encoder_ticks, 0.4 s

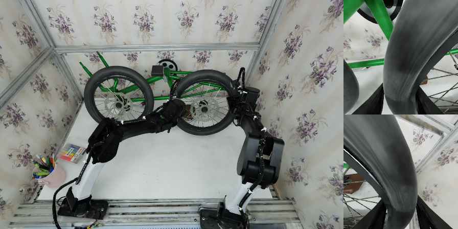R joints -12 102 74 5 -11 -25, 529 -373 245, 93 2 -36, 14 -93 33, 56. L joints -47 130 103 -2 -42 -20, 503 -55 187, 94 0 -34, 0 -100 -1, 56. Camera -156 -99 840, 67 5 -74, 8 -100 0
1906,3207,2891,2102,1924,1759,56,1513,3527,3225,2030,1570,1826,56

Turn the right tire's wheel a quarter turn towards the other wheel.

1905,3169,2892,2076,1926,1734,15,1507,3492,3219,2006,1564,1840,16
